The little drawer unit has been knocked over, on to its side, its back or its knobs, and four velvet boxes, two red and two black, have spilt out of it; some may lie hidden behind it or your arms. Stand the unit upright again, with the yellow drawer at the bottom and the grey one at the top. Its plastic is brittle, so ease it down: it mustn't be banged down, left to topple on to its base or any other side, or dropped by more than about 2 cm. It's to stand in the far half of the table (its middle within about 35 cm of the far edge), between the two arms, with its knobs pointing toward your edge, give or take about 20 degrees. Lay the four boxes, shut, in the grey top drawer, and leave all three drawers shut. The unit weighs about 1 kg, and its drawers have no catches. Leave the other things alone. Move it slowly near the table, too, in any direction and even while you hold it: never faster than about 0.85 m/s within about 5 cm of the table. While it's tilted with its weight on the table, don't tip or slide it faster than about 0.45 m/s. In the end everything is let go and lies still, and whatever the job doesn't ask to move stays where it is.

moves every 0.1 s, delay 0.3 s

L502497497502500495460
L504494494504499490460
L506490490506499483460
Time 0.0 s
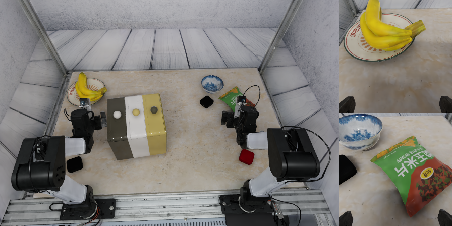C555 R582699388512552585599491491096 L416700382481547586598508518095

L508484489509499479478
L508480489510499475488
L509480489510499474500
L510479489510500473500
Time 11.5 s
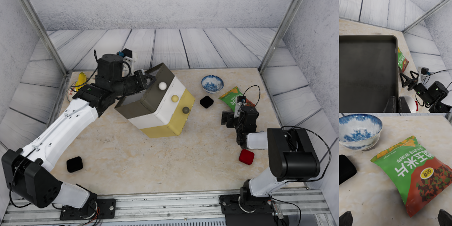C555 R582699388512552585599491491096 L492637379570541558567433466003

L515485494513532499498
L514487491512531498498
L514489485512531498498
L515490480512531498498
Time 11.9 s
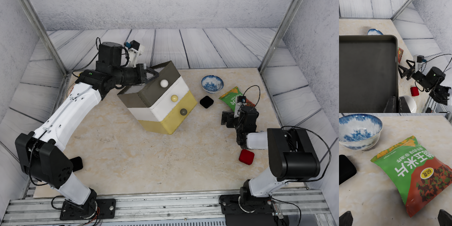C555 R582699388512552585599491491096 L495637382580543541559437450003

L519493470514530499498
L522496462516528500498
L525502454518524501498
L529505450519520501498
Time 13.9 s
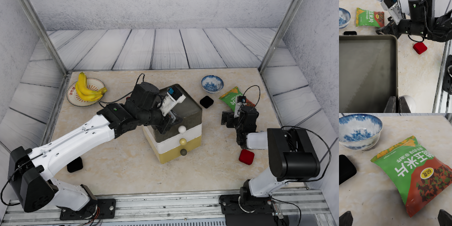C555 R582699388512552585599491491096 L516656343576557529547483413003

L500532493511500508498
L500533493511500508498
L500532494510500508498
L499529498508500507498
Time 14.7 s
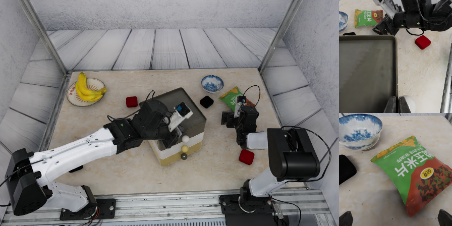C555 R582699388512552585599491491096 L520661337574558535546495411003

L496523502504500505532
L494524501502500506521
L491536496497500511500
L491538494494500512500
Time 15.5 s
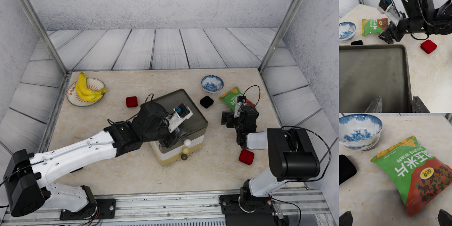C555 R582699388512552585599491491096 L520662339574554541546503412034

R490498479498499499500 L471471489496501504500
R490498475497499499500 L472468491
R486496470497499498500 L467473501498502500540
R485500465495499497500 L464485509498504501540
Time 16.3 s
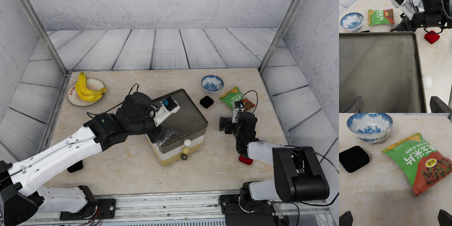C555 R575696376510552585599488496096 L504655342569560540548503413079

R489511454490502497500 L469491512499511499500
R490511454489503496500 L471493513499511499500
R492513453489503496500 L472497513498511500500
R493514453488503496500 L472501514498511500500
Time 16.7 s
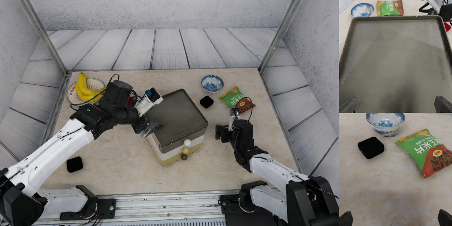C555 R568693365507554584599486501096 L490655350568562538547503412084

R494514453489504495500 L473502514498512500500
R495512455490505495500 L473502515498512499500
R494507458493505495500 L475504515498512499500
R494502462495505496500 L477506515498511498500
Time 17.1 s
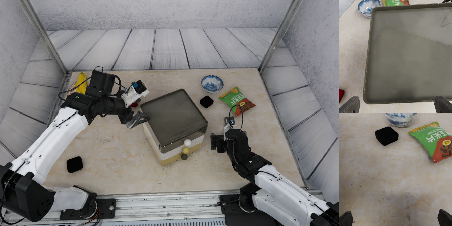C555 R561693352503558581599485506096 L479657358568565535543504410084

R493495466499505498500 L478508515498511498500
R491493471502505500500 L479510517498511498500
R488494475505504501500 L480511519498510498500
R486494478506503501500 L482512518498510498500
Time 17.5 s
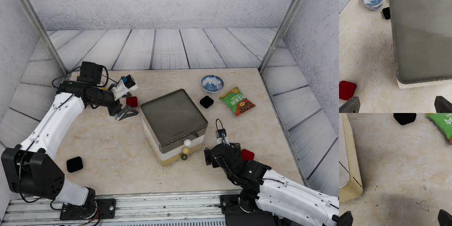C555 R554695339500563577598483514096 L470661366568567531538504407084

R481492484509501504500 L484514518497510498500
R477489490512500507500 L485516519497509497500
R474488494514499509500 L485518519497508497500
R470487498515497511500 L487520518497508497500
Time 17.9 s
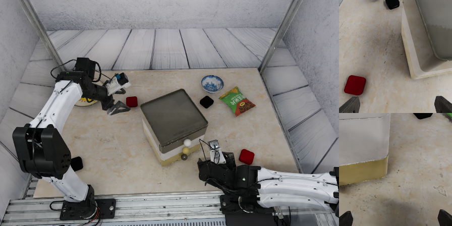C555 R544696328494563578596482522096 L460668376568569525530504405084

R468488501515496512500 L488520519497508497500
R469489503515495512500 L490520520497507497500
R471491505515493510500 L489521520496507497500
R472490505515493509500 L490520518496506497500
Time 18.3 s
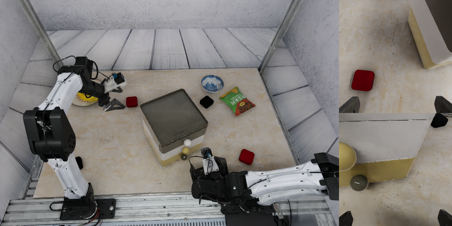C555 R535695324484554582595488527096 L454678386567571520524505403084

R475490505514493508500 L491517514496505497500
R477488505512495508500 L493514508495504497500
R481488505510496507500 L494510505495503497500
R485488505509497506500 L495508504495502497500
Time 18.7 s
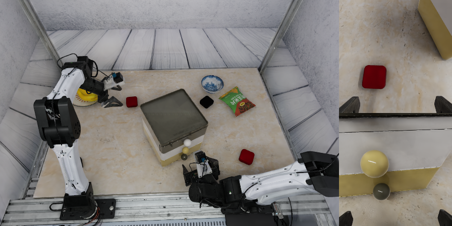C555 R527697324473544586594491534096 L450686395567572516518506402084

R489490504508498505500 L495507501494502497500
R492492504507499504500 L496506500494501497500
R494493504506499503500 L496505498494501497500
R496493504505500502500 L497504497494500497500
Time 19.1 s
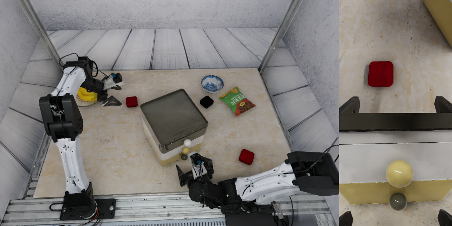C555 R522695324465537586592494539096 L448690399567572514514507401084

R497494504504500502500 L497504498494500497500
R497496503504500502500 L497505498494500497500
R499499503503500501500 L497504497493500497500
R500499502 L498503495493500497500
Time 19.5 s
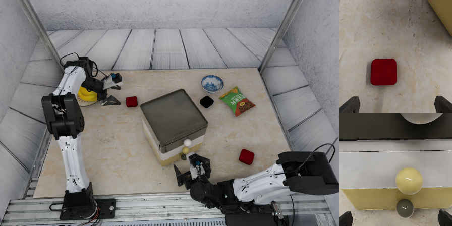C555 R519694324462532587591496541096 L447692401567573514512507401084

R501498502 L499500493493499497500
R501499502 L499499492493499497500
R502500502 L499499492494499497500
R503501502 L499499492494499497500
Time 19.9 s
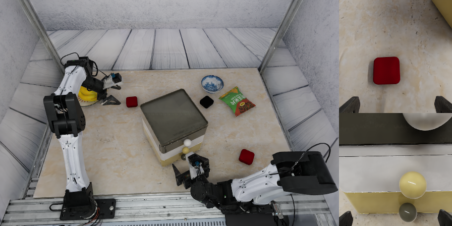C555 R519694324461530587591496542096 L446694402567573513511507401084

R503502501 L500499493494499497500
R502502501 L501499495496499497500
L502499497497499498500
L503498498
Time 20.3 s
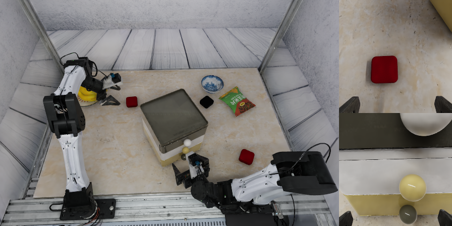C555 R519693325461529587591496541096 L445694401568573511512503401084

L502498499
L502499500
hold
hold
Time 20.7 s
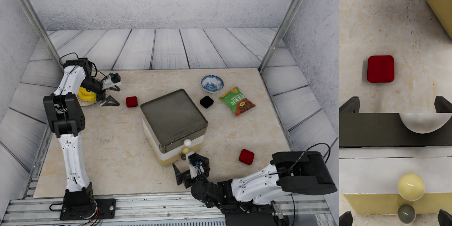C555 R519693325462529588591496541096 L445694400569572509512501401084

hold
R498498508502500500500
R496495516503500501500
R493494520503499502500
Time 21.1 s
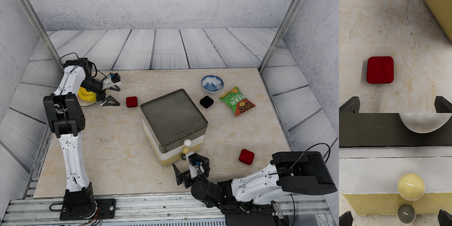C555 R519694325462530588591496541096 L446693400569572509513501401084

R488491519502497503500
R483490517502498504500
R481491517501500504500
R476491522501503504500
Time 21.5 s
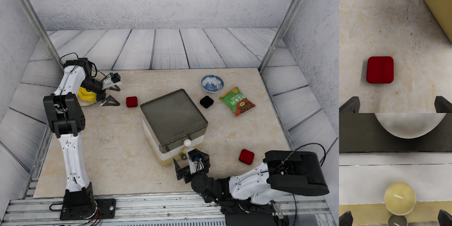C555 R520694331466528590592493537096 L446693400569572509513500401084

R475489529501506505500
R475490536501510504500
R476490540501512504500
R482491531501510504500
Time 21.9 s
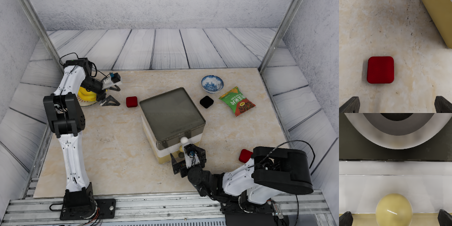C555 R515695338469528591594492534096 L446693400569572510513501401084

R485493532501510503500
R487495535501512502500
R489496532501511502500
R490496536501513502500
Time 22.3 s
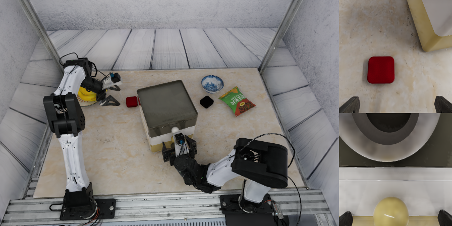C555 R509693348478527594597494525096 L446693401569572510513501401084

R492497537500514501500
R494497533500513501500
R496497536500514501500
R497499536500514501500
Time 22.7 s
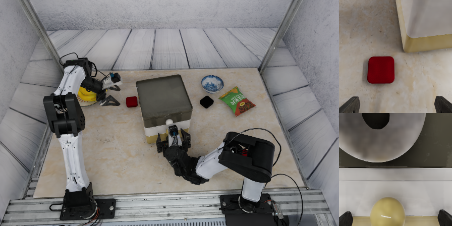C555 R503693359487527595599494515096 L446693401569572510513501401084

R496499537500514501500
R499499534500513501500
R503499521500510500500
R505500511500507500500
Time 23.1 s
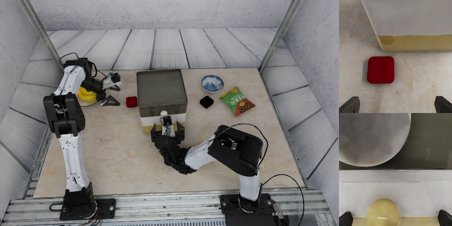C555 R500693368496527596600495506096 L446693401569572510513501401084

R505498490500505500500
R504494475500505500500
R504494475500504500500
R500479473498502501500 L502503503
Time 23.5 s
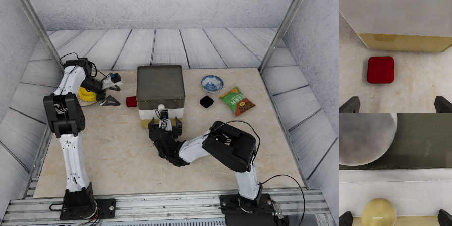C555 R499693374502527596600495499096 L446693400569572510513501401084

R498466476497502503500 L505507506
R497459476496503503500 L506510509
R493454480494502503460 L506514512
R494455484491501501460 L509515514
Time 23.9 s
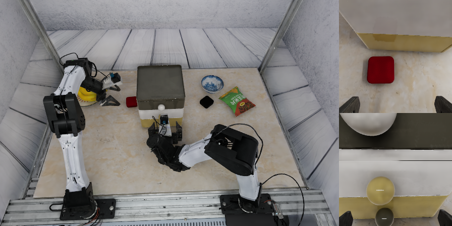C555 R500691366505529596600492498096 L446694401569572510513501401084

R498458487489501498476 L509513515
R501472489491501498500 L507508512
R503478490488499497500 L507507512
R505483491485498497500 L506507512
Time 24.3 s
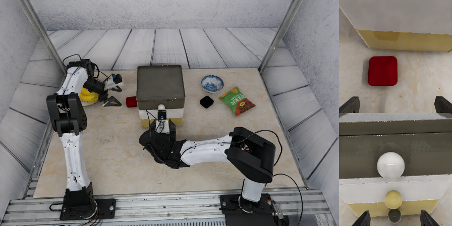C555 R496676363504534594600496497055 L447698403569572509513500401084

R504478493485497499500 L507508513
R504474493487498501500 L507509511
R507480494489499500500 L506507509
R509489497490499500500 L505506509
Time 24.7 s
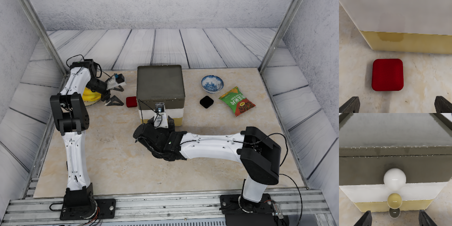C555 R496671361504542590600493498053 L448700406569572509513500401084

R510495499491499500500 L505506509
R511496501492499501500 L505506509
R508492502493499503500 L505507509
R506489502493499504500 L505507509
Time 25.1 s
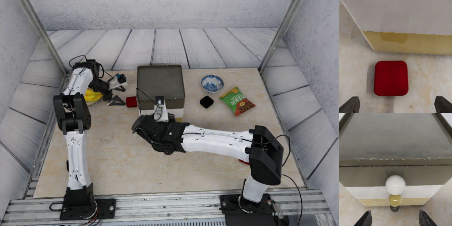C555 R497668362504552585600491500053 L450702408569572509513500401084

R506487502494498504500 L505507509
R504486500496499504500 L505505506
R502486498497499503500 L504503505
R500486497499499503500 L503502504
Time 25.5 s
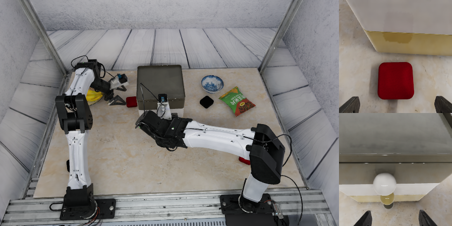C555 R500670364505558581600491501053 L451704409569572510513500401084

R499485497500499503500 L502502504
R500486498 L502502504
R500486498 L502502504
R500487498 L502502503
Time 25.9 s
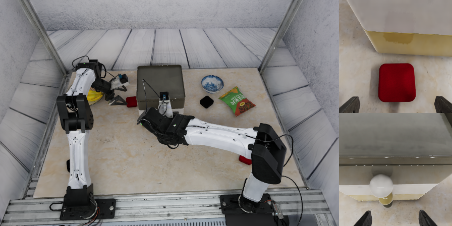C555 R500670364504560580600491501053 L451704410569572509513500401084

R500490499 L502501502
R500496499
hold
R499502500
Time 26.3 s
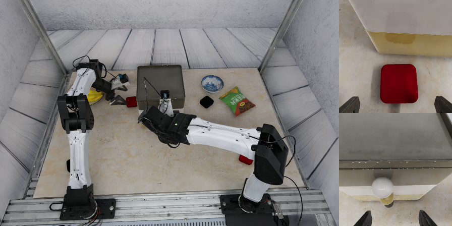C555 R500667364503560580600493502053 L451705410569572510513501401084

hold
hold
R495504507 L505508499501500496500
R490506514 L512516498501499492500
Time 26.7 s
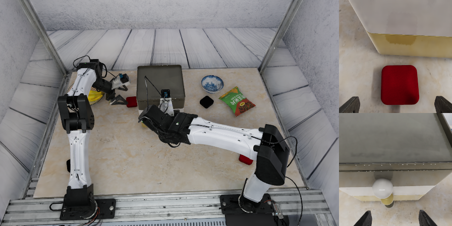C555 R500666364502560580600493502053 L452705411569572510513501401084

R486510521 L517525497501499491500
R485516526 L520520501503499492500
R488519523 L518505508507500494500
R491517519 L514501508507500496500
R493511512500498500461 L508500503503500498460
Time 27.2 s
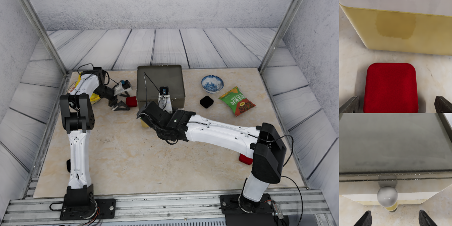C555 R498666368502560580600495501053 L455716408573568508514496401084

R493507508500498500461 L504499500501500499460
R494507505500498499480 L501499497499500500478
R495507505500499499487 L500499496499500500488
R495507505500499499487 L500499497500500500488
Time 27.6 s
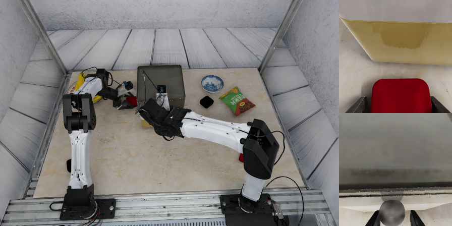C555 R497669372502561579600494502028 L458717411575565512514501401057

R495507505500499499487 L500499497500500500488
R495506504 L500499497
R496507503 L499499496
R497507492 L493485496499499502490
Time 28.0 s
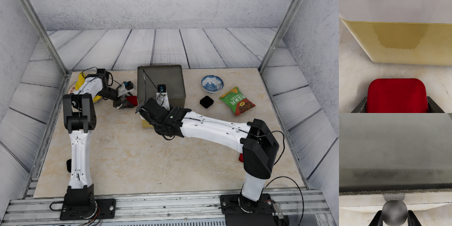C555 R496669372502561579600494502028 L459717411576564512514502401057

R498507481 L487471495
R499507481 L487472496
R501507470 L488460495499497504490
R502506460 L485450494499494505490
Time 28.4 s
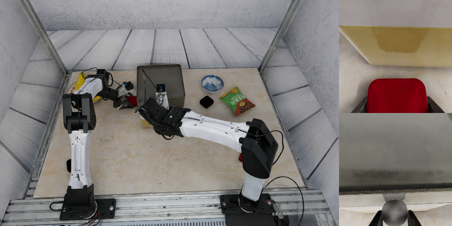C555 R496669372502560580600494502028 L458716409575565510514499401057

R503506454 L483444493499492506490
R504506448497499499490 L484445488497489509490
R505506445497499499490 L486454482494486511490
R505505451497499499490 L489468482493487510490
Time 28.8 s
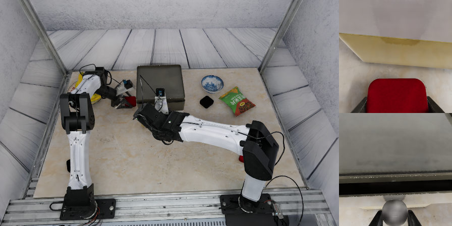C555 R496669366503558581600494500028 L456707406572569509517496402057

R506505451497499499490 L491471482493486510490
R507505449496499499490 L492470483493484511490
R508505454496499499490 L494472484494486510490
R509504454497499499490 L496465483496484511490
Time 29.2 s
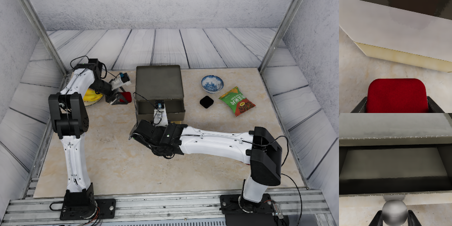C555 R496669354503557582600494500028 L453697401564576513528492404057

R510504455497499499490 L494462479496481512490
R509504464496499499490 L494471484497484509490
R509504472496499499490 L493468484498483509490
R508504478496499499490 L492467482498480510490
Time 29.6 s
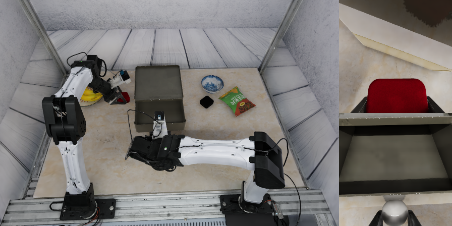C555 R496669341503557582600494501028 L452688393552584514544488411057

R508503482496499499490 L493475485498484508490
R508503485496499499490 L494468483499482509490
R508503488496499499490 L493466481500480509490
R507503489496499499490 L493473484500483508490
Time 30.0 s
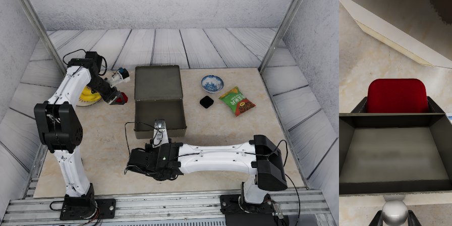C555 R496669336503557582600494501028 L451680386541589518559489420057

R507503489496499499490 L494469481502481507490
R507503489496499499490 L494466480504478507490
R507503491496499499490 L494473485504481506490
R506503495497500499523 L498469484506479505490
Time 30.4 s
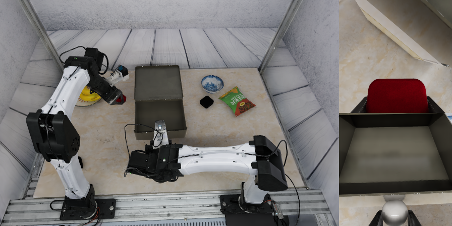C555 R496669335503557582600494501028 L451672381531592522571493430057

R505503497497500499523 L499469484507476505490
R505493488500501499516 L506469480508473505490
R505480480503501499500 L511466480510472504490
R514470477503503500500 L515470484512471502490
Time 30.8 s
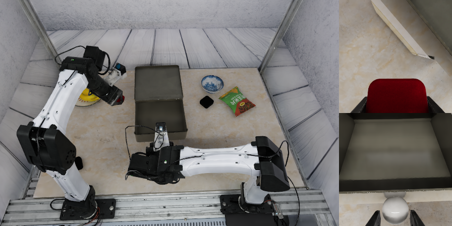C555 R497671332501562578600494503050 L452664373520594529583499444057

R523463482503506501500 L517476489513471501490
R527470492503508500500 L511483496511475500490
R536474504502509500532 L516486502512476498490
R541478511501510500532 L523487505514477497490
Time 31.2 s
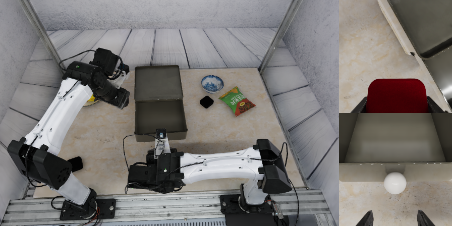C555 R498668324500564577600494504050 L459657365511592538592505460057

R543481515501510499517 L526487506515478497490
R546484517501510498500 L534489508516480495490
R546488517501510497500 L534493513516479494490
R545489517500509496500 L536497517516480494490
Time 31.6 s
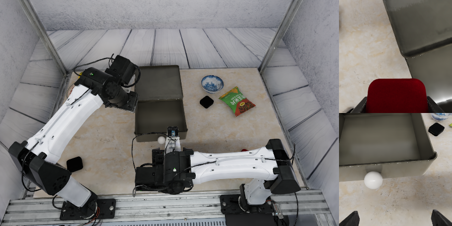C555 R507662323505566575600496497081 L468656361503590544597508477057

R545488517500509497500 L535499517515482495490
R546487517500509497500 L533497517515483494490
R544488515500508496500 L528493517514485494490
R544489516499508495500 L518488518513488494490
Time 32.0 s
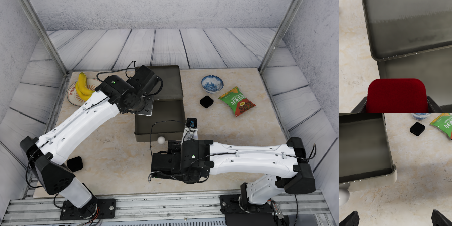C555 R523658328513569571599496485082 L482658360498585552599507492057

R545490517498507494500 L510484517511491495490
R543491517498506494500 L504483516510494496490
R542493519498506494500 L503484514509495497490
R541495522498506494500 L502486513508496498490
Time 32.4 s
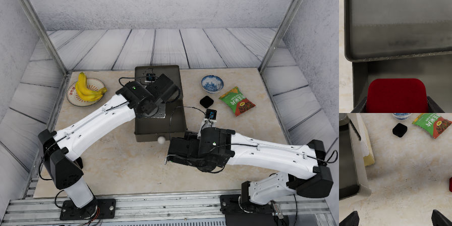C555 R535656332519572567597498476082 L488660361495583556600506501057

R537498523497506494500 L502487513507497498490
R531501529497506496500 L503489511506498498490
R526505534497505497500 L502493507504499499490
R523507536498505498500 L502497504
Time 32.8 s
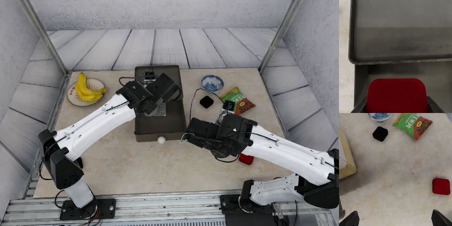C555 R551655338528576559593494463082 L488658363494580560600504505057

R516510539498504499500 L500499502
R510513543499503500500 L500500500
R506515544499503499500
R501519546499503499500
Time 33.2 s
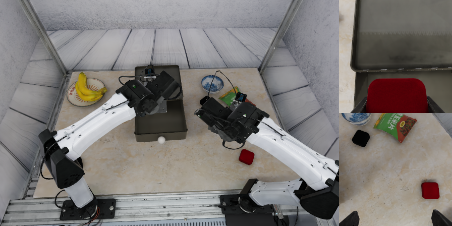C555 R561658347533580550588492454082 L489656365494578563600503506057

R498520547500503500500
R498519546500504501500
R497518547501504501500
R496517548502505501500
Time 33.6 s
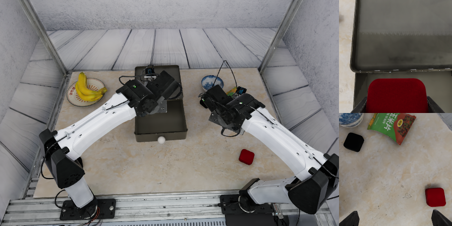C555 R562664356535583544586491449082 L489656365494578563600503506057

R495514549504505501500
R495514550504505502500
R497514550504506502500
R498514549504506502500
